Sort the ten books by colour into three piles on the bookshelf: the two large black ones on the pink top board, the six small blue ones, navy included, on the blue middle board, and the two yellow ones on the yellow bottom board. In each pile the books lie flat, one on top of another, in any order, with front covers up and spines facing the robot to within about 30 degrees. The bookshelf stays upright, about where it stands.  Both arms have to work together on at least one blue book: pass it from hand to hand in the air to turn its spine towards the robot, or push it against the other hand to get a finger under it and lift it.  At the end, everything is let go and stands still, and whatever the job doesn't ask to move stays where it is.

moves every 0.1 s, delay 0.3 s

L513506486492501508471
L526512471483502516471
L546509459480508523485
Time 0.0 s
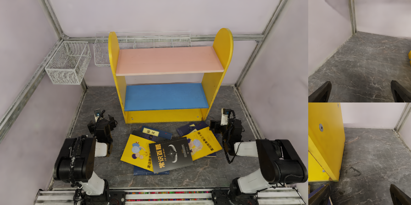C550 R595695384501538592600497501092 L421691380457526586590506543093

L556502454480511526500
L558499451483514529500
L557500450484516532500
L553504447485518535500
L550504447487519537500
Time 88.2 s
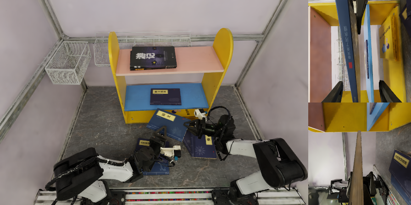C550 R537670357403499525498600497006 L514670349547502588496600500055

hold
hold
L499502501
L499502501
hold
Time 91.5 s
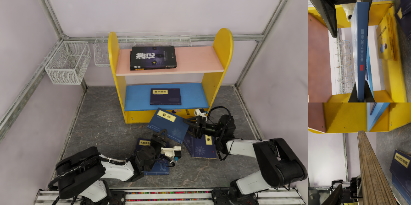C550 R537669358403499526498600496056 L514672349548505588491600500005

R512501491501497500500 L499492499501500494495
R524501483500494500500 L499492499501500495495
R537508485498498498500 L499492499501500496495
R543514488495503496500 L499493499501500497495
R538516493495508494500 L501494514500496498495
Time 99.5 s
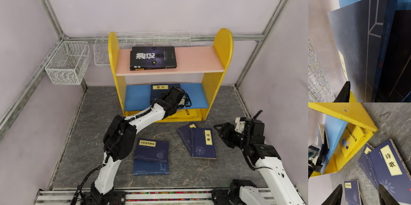C550 R576678352458557570554578469056 L515674406494552585501586448033

R460524495500505508500 L500518450481490437500
R461523494500506509500 L496519457478485432500
R460522492500506510500 L494521465474481431500
R461522490499507510500 L493507475476476429500
R461519487500508511500 L497496479476473429500
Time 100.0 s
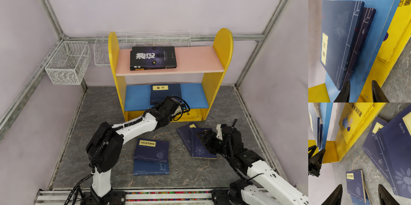C550 R555687347448554566551582473056 L511684384512566575541565436033

R461516485500508512500 L499494479476471431500
R465516482500508513500 L499495480473471434500
R467513482501508514500 L498498480471471437500
R471511481501509514500 L497496481469471440500
R474510481501509514500 L498494483469471442500
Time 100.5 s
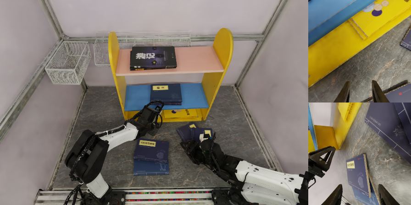C550 R536697337440552561545585471056 L496699371532576557589497454033

R482511481501509511500 L495495483468471447500
R488514480501508508500 L490498482467472452500
R495511482501506505500 L489489489475477461500
R499507483501505504500 L490479496484482470500
R505503492501505503500 L498478499493491480500
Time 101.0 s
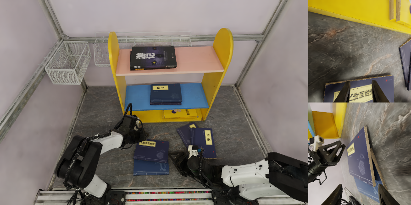C550 R522703325434546560536589471056 L484711360550576541579440514033

R509506498501506500500 L505479501498497486500
R513509503500506498500 L510481502502501489500
R513512502500505497500 L510482503503501491500
R513512501500504497500 L508483504504501493500
R513512500500504497500 L508482505505501493500
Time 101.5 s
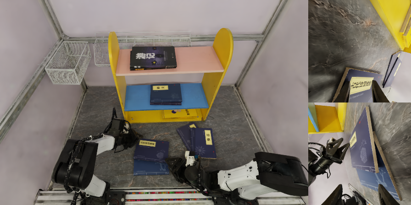C550 R519702321432541561530591472056 L479710358558571539561430537033

R510510500499503497500 L507484506505501494500
R505505500 L505488506505501496500
R503503500 L503493504503501498500
R502503500 L501497503
R502503499 L500498502
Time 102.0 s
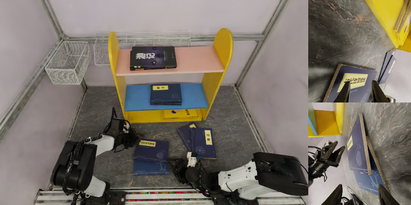C550 R521704321434542563531591471056 L481707358562567540557426536033

R501503499 L499499502
R501502499 L499499502
R501502499
hold
hold
hold
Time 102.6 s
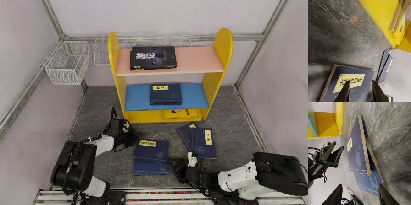C550 R522705321435543563531590471056 L481706358563566541556425535033

hold
hold
R493503502 L504502504502500500523
R488507504501498501500 L507505507504500500523
R483506508 L506513503501500501512
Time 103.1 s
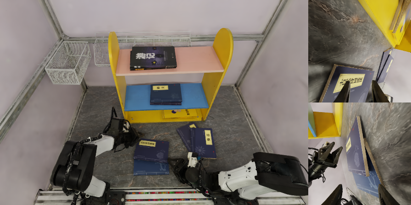C550 R522705321435543563532590471056 L481706359563566541556425535033

R478498513501498503500 L501523496496499502500
R473486518503499507500 L498526490492498503500
R473482520504499508500 L497525487492498504500
R472480519505499509500 L497520489493498503500
R472478518506499511500 L498517490494499502500
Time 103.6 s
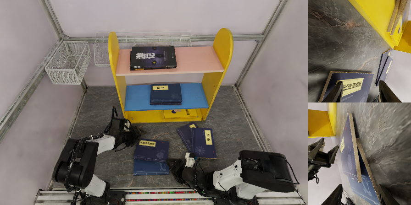C550 R519710323437546562535589470056 L482708360563565542556424533055

R474481518506499510500 L499516490494499502500
R476484518506499509500 L499516490494499502500
R481485514505499508500 L499517489493499502500
R484486509504498507500 L499517489493499502500
R487486505503498506500 L499516489493499502500
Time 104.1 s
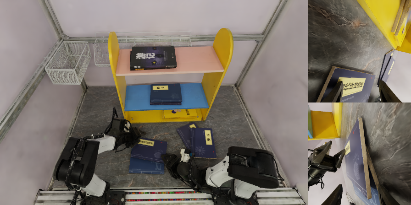C550 R513709329436541565530591472056 L482709360562566542557425533055

R488486505503498506500 L498516488493499502500
R488486505503498506500 L498516488493499502500
R488486505503498506500 L498516488493499502500
R489487505502499505500 L498516488493499502500
R491489503502499504500 L498516488493500502500
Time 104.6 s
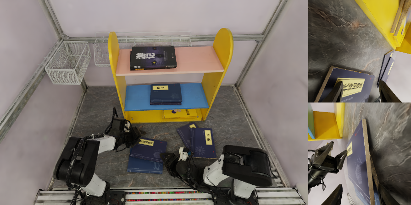C550 R512709330435539565529592474056 L482709361562565543556424533055

R496493502 L498516487492500502500
R497493503 L498515488493500502500
R497493503501501503500 L498515488493500503500
R498493503501501503500 L498515488493500503500
R498494503501501503500 L498515488493500503500
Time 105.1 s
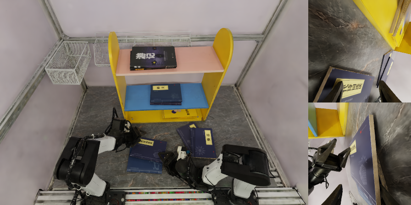C550 R510707330433537564528593476056 L482709361563565544556424532055

R499494502 L498515488493500503500
R499495502 L498515488492500503500
R499496501 L498515487492500503500
R499497501 L497515487492500503500
R500498501 L497515487492500503500
L498515487492500503500
L497516487492500503500
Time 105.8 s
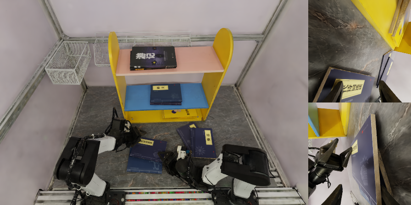C550 R510706331432535564526594476056 L482708361563564544556423532055

L497516487492500503500
L497516487492500503500
L497516486492500503500
R501502500 L497516486492500503500
R501496500502501502460 L497507483491501502500
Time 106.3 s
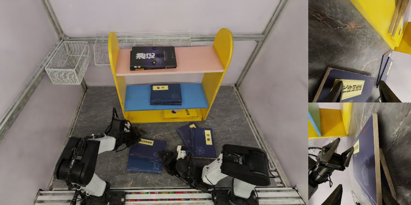C550 R509705331432534565525594477056 L482708361563564544556423532055

R500490500504501505460 L496497480491502501500
R501488499506500507463 L489491473491504501500
R503493497506500505484 L482486468492507501500
R508508491504497498495 L471484465492504501500
R509511488505494495494 L463481467494500500500
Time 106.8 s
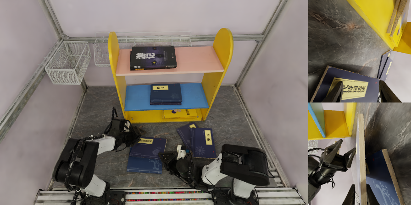C550 R508701332431527567517596479007 L482706360563565544556424532055

R506488490507487499494 L454466478502492503500
R502468493508481503494 L449455485508486506500
R506452508509479508494 L444443493515482509500
R511444520509480511494 L439438498518478513500
R516457528508485507494 L445439503518480513500
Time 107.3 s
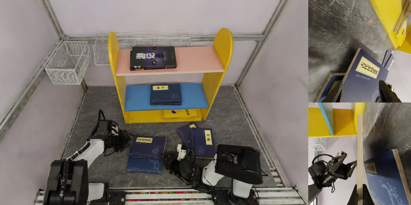C550 R509698333426520564514598487007 L465698350556570545555428542055

R514467529506488503494 L454440505518483512500
R509476525505491501494 L473458505513491509500
R508482522503493500494 L486473504509496506500
R502497507500493497494 L495482504507500504500
R498506496498492495494 L496483504507501504500
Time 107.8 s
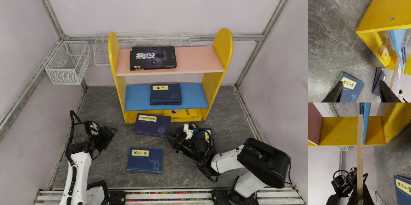C550 R517674353423495563495600501007 L445680349531565569553428544055

R494511488497492495494 L496482505507501504500
R494511487497493495494 L496481506508501503500
R495509488498494496494 L497482506507500503500
R496509490498494496494 L498486504506500502500
R497508491498495496494 L500491503504501501500
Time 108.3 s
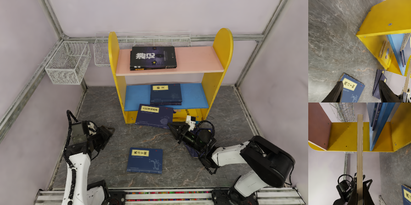C550 R519671358422493562494600503007 L444679349530565569554428544055

R498507493499497497494 L500495503
R499506495499499498494 L500497503
R500506497 L500498502
R501506498
R501504499
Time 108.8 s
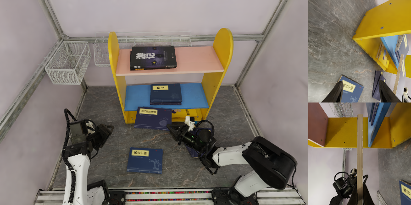C550 R518671356419496559496600502007 L444676350529563572556428541055

R501502500
hold
hold
hold
hold
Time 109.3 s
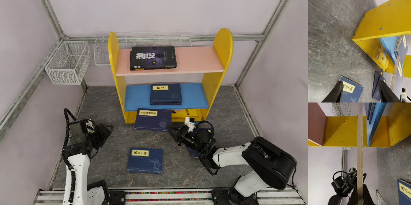C550 R518673355419497558497600501007 L444675350529562573556427540055

hold
R502500513498498499494
R504500526497497497494
R510495550496499497494
R515490569497501498494
R518492575496501497494
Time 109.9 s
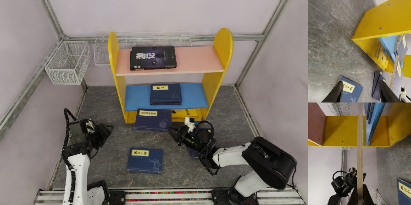C550 R518673356418499557498600500007 L444675350529562573555427540055

R520496574495500496494
R521497570494498496494
R523496569495498497494
R521494556496498497494
R518493543497498497494
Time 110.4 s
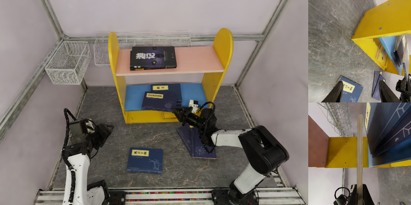C550 R527667387422500563499600499007 L444675350529562573556427540055

R510498523498497497494
R505502512499498497494
R502514506497498497494
R502522507496499497494
R502519507496499498494
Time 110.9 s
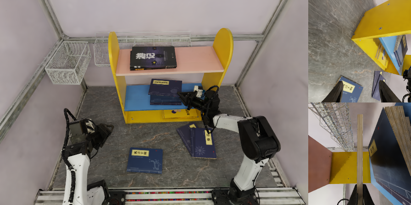C550 R534663403422502563501600498007 L444675350529562573555427540055

R503513507497500499494
R504506506
R504502505
R504502505
R504502505
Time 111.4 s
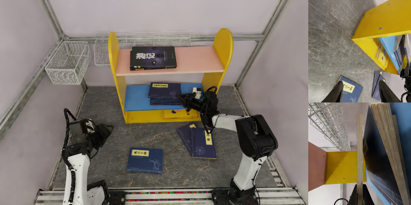C550 R533668403422506562504600495007 L444675350529562573555427540055

R503502505
R502501504
R500498503
R499496502
R499497501
hold
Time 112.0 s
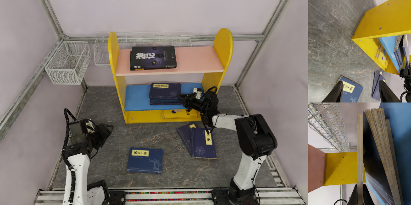C550 R534669405422506562504600494007 L444675350529562573555427540055

hold
hold
R501513497496499488533
R501525495492498477533
R501524494492497471523
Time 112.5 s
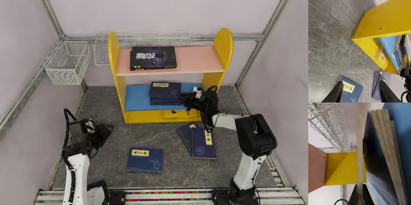C550 R534668405422506562503600495007 L444675350529562573555427540055

R501517490493496470500
R503515488493496470500
R502515485493495469500
R498511486494493471500
R496506487495492472500
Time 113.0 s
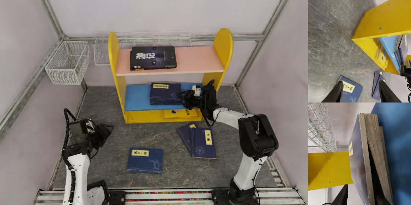C550 R534672407425529559530595492038 L444675350529562573556427540055

R504504483496494479500
R512507478495496485500
R525517474495498487500
R533511473499500487500
R526508464510498478500
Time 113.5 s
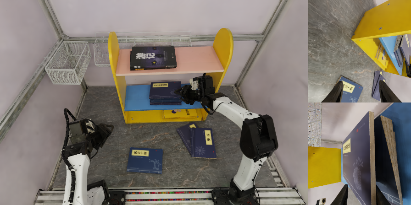C550 R533668406431548554555584496038 L444675350529562573556427540055

R516509457519495469500
R491519444524488460500
R469525437526481456500
R460530436527477454500
R463531440528476454500
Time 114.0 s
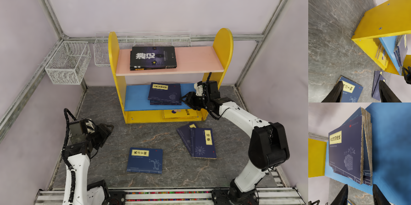C550 R539671393442558557574566509038 L444675350529562573556427540055

R469530443529477454500
R471529445530476455500
R472527444531475456500
R474528444532474456500
R475532444532474455500
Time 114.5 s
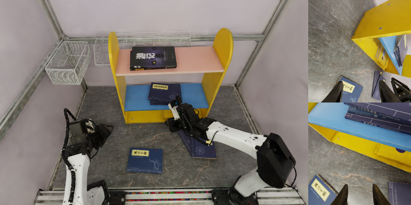C550 R515682364451567556581512557038 L444675350529562573556427540055

R476538444532474454500
R478540444534475453500
R479538445537475454500
R480536448537476456500
R479531451535477460500
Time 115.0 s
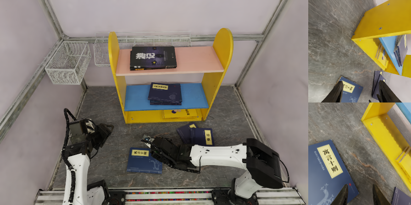C550 R497694335458566562540452578038 L444675350529562573556427540055

R481522460530482469500
R484515467524486476500
R495505484517493484500
R504500496512498490500
R512499504508501492500
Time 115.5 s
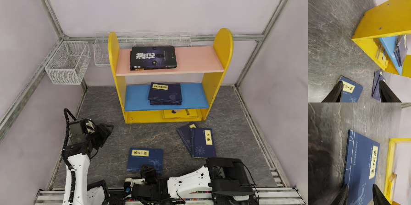C550 R484709311462559571485420558038 L444675350529562573556427540055

R514502505506502493500
R513503504505502494500
R513503504505502494500
R512503503504502495500
R510504503502502496500
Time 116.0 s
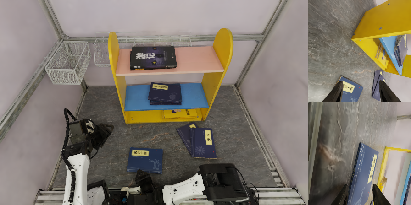C550 R482709308461556573479417552038 L444675350529562573556427540055

R507505502501501497500
R505505501
R503504500
R502504499
R501502499
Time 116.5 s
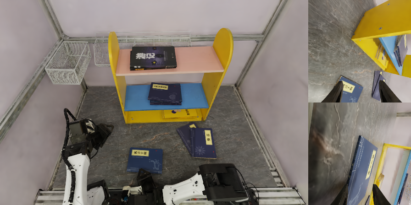C550 R484709310465555576477416549038 L444675350529562573556427540055

hold
hold
hold
hold
R499503500
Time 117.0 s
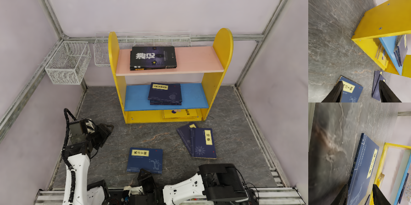C550 R485710310465555576476416549038 L444675350529562573556427540055

R499506500
R499507500
R498508499
R497507499
R497507499
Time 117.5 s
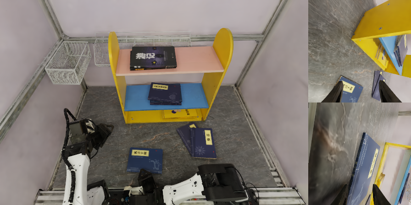C550 R485711310466555576475417549038 L444675350529562573556427540055

R498509499
R499513498
R500500500500500500500
R500500500
hold
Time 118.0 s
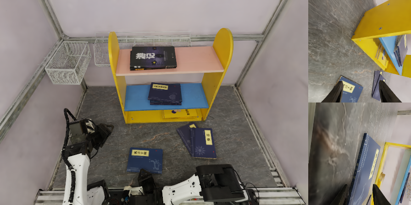C550 R485711310465553577478415548038 L444675350529562573556427540055

hold
R498501507498497499500
R495501514497495499500
R497501522497494499500 L505501505503504498500
R501501530496494499500 L510502510507509495500
R503502533497494498500 L515511512508513492500
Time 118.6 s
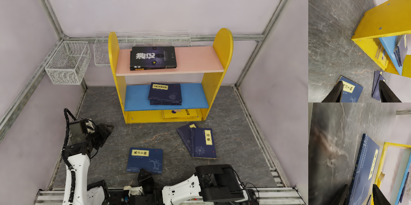C550 R484711311465552578478415547038 L444675350529562573556427540055

R503502533498494498500 L518519512507515490500
R502502532498494497500 L520524511506517488500
R503502531498493497500 L520523511507517487500
R503502531498493497500 L520522509507517486500
R504502531498493497500 L520521506508517486500
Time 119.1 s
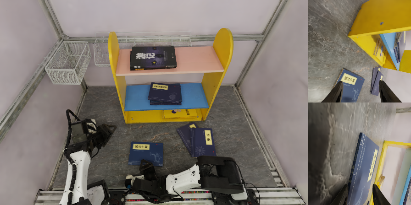C550 R486711324463553577479415548038 L447683353543558570552421534055

R503502531498493497500 L520519505508516486500
R503503531498493497500 L519518503507514486500
R503503531498493497500 L517514501506512486500
R503503531498494497500 L516511499504511486500
R504504531499495497500 L514504498503509489500
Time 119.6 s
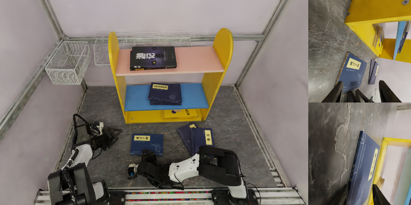C550 R487711338462553576478415549038 L453695356563548561541413527055

R504504531499497498500 L511500497502507491500
R501504521499497498500 L509496497503505494500
R498504511499496498500 L508496497503504495500
R495504502499495498500 L507497496502503496500
R494504500499495498500 L506499496501503497500
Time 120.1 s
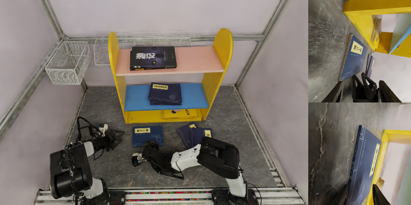C550 R491712351463555575477416550038 L456699356572540556533409524055

R494504500499496499500 L506500495499503497500
R494504500499496499500 L505501495499502497500
R495504500499497500500 L504501496
R496504500 L503502497
R497504499 L501500499
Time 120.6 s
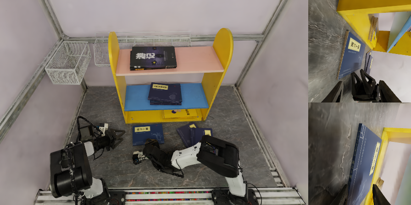C550 R491712352463554575475416549038 L457698357574538556531407521055

R498504499
R499504499
R499504499
R500504498
R500504498
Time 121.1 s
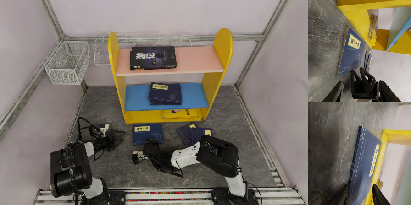C550 R490712352462554575475416548038 L457699356574537556530407521055

R501504498
R501504498
R500504502499498498500 L500501502
R499504505499496498500 L500502503
R498504510499497498500 L500503504
R499504513499500499500 L501504504
R508513500489501491500 L501504504
